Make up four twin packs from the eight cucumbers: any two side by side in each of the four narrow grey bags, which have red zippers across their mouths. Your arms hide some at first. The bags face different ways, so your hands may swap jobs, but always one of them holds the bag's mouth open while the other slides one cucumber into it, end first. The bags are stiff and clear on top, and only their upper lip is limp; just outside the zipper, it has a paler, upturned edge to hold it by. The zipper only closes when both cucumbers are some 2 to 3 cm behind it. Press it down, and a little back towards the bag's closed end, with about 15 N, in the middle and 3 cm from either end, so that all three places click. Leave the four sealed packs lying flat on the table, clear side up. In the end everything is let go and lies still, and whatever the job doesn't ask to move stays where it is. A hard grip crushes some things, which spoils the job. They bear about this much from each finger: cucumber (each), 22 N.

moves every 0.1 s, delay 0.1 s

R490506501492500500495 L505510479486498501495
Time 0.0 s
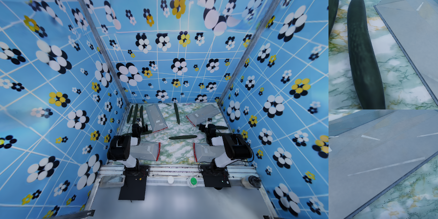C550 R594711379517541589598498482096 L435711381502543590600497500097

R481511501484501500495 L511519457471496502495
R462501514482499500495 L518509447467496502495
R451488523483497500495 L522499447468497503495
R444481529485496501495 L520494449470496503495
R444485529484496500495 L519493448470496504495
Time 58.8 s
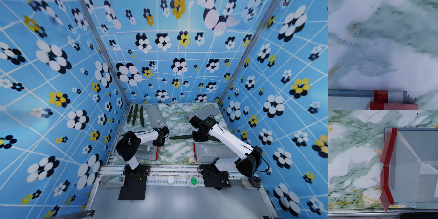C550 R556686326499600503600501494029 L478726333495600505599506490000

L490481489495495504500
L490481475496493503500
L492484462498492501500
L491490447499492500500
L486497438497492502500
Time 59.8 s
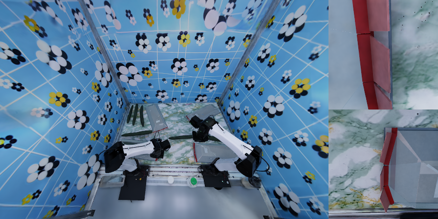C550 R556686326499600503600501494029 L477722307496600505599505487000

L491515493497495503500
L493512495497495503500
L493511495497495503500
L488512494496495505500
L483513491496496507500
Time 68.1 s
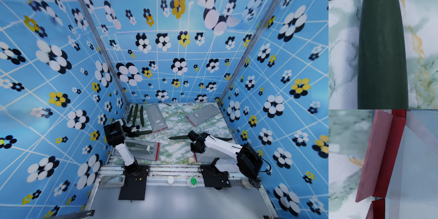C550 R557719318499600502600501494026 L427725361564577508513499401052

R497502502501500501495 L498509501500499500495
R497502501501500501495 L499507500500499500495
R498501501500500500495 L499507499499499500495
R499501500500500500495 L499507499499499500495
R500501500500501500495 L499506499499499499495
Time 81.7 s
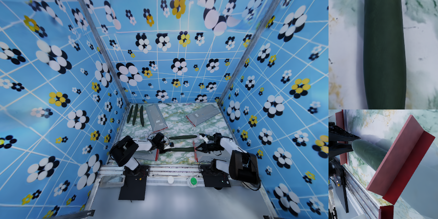C550 R557709318415553507553585500001 L504727322570572497497498400020

R500496498502499506500 L544475508502499483500
R501497498501498506500 L554473511504499478500
R501498497500498506500 L555476510504499477500
R501498497500498506500 L554478507503500477500
R502498499499499505500 L554476506503500476500
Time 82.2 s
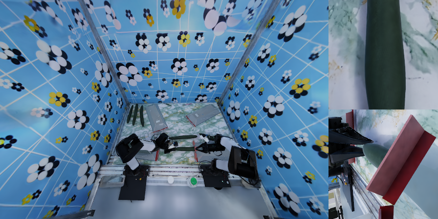C550 R558708318412546507547588501001 L518724323579561497498498400020

R503499500498500504500 L555474507503500475500
R502499499498500502500 L559474506503500474500
R501499499 L562474504502500474500
R501499498 L563477503502500475500
R501500498 L562479502502500476500
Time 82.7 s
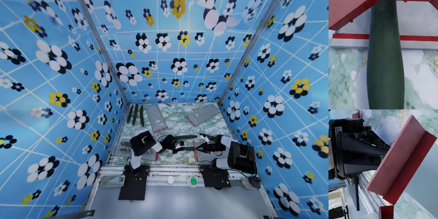C550 R558708318410543508543590501001 L538724322590543496497497400019

R501500498 L558482503502499478500
R501500498 L555485503502498480500
L550487503502498483500
R500501498 L548489503502498485500
R500502498 L542490503502498487500
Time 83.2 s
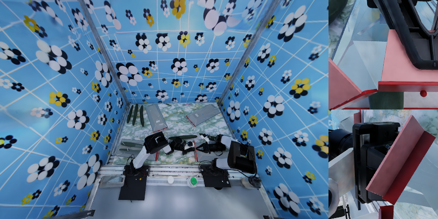C550 R558707318410543507543590500001 L562724322596526494495496400019

R500502498 L538492502502498489500
R500502499 L534493501502498490500
R500502499 L533493500502499490500
L523493500502499492500
L512493501502498493500
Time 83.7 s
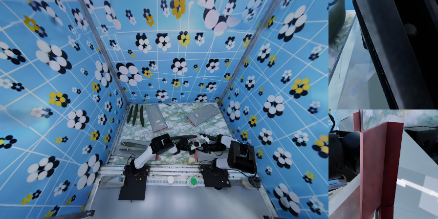C550 R559707318410543507543590499001 L573724322598519493493497400019

L506493501502498495500
L505494501502498495500
L505494501502498495500
L505493501502498495500
L505493501502498495500
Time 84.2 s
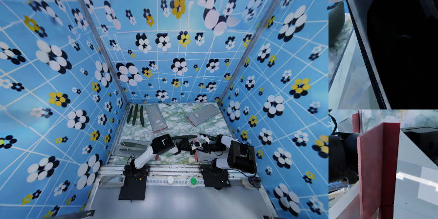C550 R559708318410544507544590498001 L573724322598518494494498400019

L504494501501499496500
L503494501501499497500
L502494501
L502495501
L502495501
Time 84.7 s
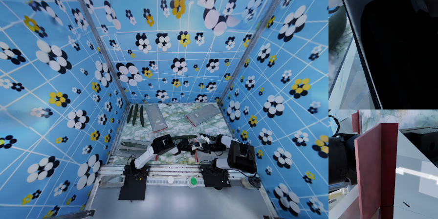C550 R559708318410544507544590498001 L574723322598517494495499400019

L502495501501500498514
L502495500501500498507
L502495500
L502495498
L501495499
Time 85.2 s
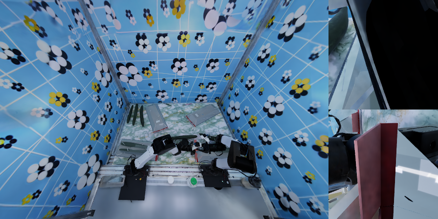C550 R558708318410544507544590498001 L574723322599516495495499400027

L501495499
L501496499
L485500499501502503500
L468505498501503508500
L447510498500502515500
L431515499499503521500
R502499502 L423512501499502525529
R502499502 L418514501497502529529
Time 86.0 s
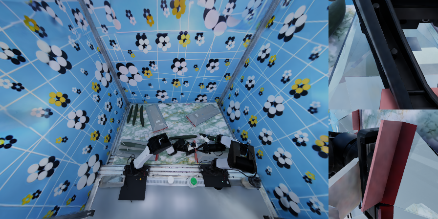C550 R558708317410543506543590499001 L556721322596529495495499400047

R502499502 L425508496496502530516
L433504492495502529500
L440499492494502527500
L440501492493500527500
L437504499492496525500
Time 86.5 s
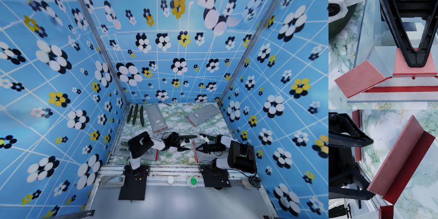C550 R558708317410543506543590499001 L542708325590544498497501400055

L435504508491490522500
L426507525490480518500
L418511538489471516500
L411518545488466515500
L409523546486463514500
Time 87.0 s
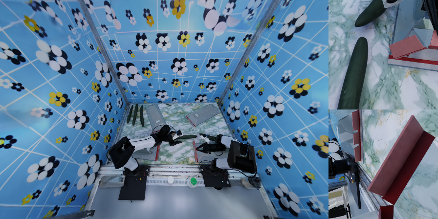C550 R558708317410543506543590499001 L520697340583552520524500403055

L410524544485463512500
L411525543484462511500
L412523542484462510500
L413521541484462509500
L415515542486461508500
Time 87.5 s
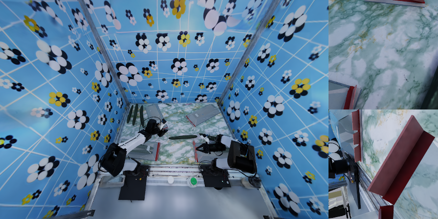C550 R558708318410544506544590499001 L485696366558560556572495431055

L417509545487461506500
L417512544487460506500
L415517542485460506500
L415519538484459505500
L415518537483459505500
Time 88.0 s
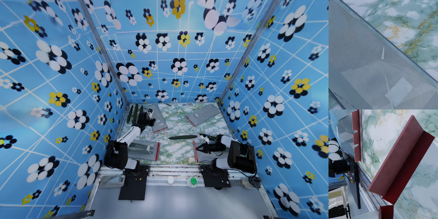C550 R558708318410544506544590499001 L459692387526563573595495470055

L416517536484459504500
L417517535484460504500
L430517529486468503500
L444516524488475502500
L464519505489485501500
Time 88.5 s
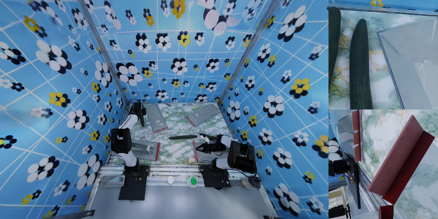C550 R558708318410544506544590499001 L433688410492566575599496514055

L479522492489491501500
L487526482488495500500
L489525482488497501500
L490524483489497501500
L490523484489497501500
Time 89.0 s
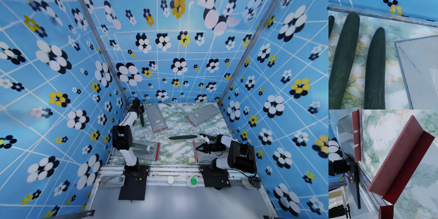C550 R558708318410544506544590499001 L430688412488567573598496519055

L491521485490498501500
L493519488492498500500
L496515491494499500500
L499511494496500500500
L501507496
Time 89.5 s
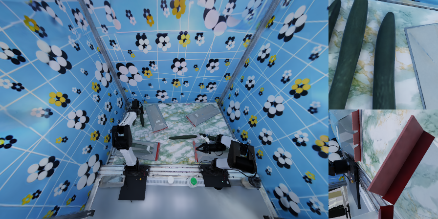C550 R558708318410544506544590499001 L427692408486572568598498522055

L501504498
hold
hold
hold
L501498501
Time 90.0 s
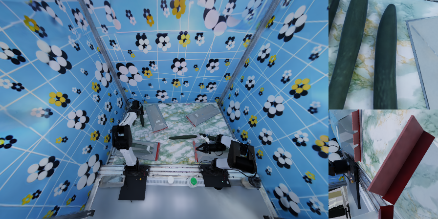C550 R558708318410544506544590499001 L427694408486573567598498522055

L501499501
L501499501
L501499501
L501498502
L501498502
L501498502
L500498502
L500498502
L500498501
L499508513504501500500
L498518526507501500500
L496538532506501500500
L494553532503501500500
L493552524
L494543519502501500500
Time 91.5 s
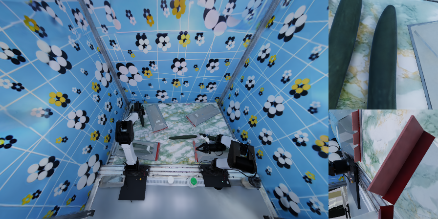C550 R558708318410544506544590500001 L426711417486572568598498522055

L496530514
L498522512503501500500
L498524506501501500500
L498530500498501500500
L498523498498501500495
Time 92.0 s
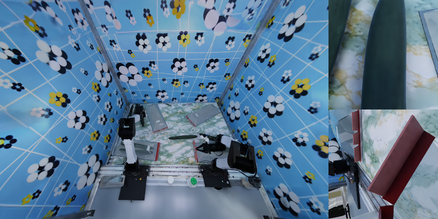C550 R558708318410544506544590500001 L425723420486572568598498522055

L499514497499501500495
L499504499500501500495
L499500501501501500495
L499500500500501500495
L499501499500501500495
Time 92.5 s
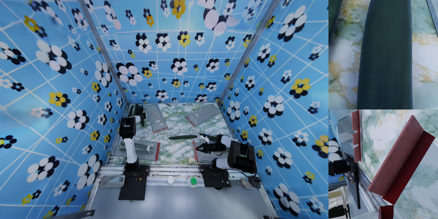C550 R558708318410544506544590499001 L425726420486573568598498522046

L499502499500501500495
L499501499500500500495
L499501499499500500495
L500501499499500500495
L500501499499500500495
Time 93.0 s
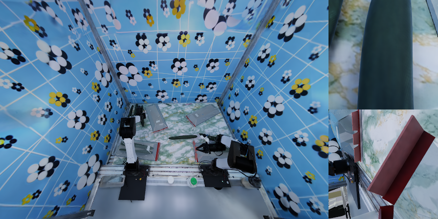C550 R558708318410544506544590499001 L425726420487572568598498521038

L500501499499500500495
L500501499499500500495
L500501499499500500495
L500501499499500500507
L501492494496500500500
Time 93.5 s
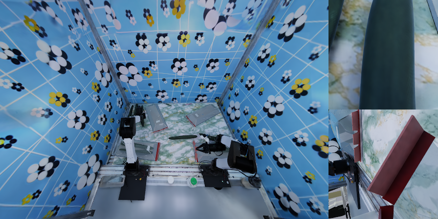C550 R558708318410544506544590499001 L425726420487572568598498521036

L501483489493500500500
L501466488494500500500
L501450488495500500500
L500436498501500500500
L500424511508500500500
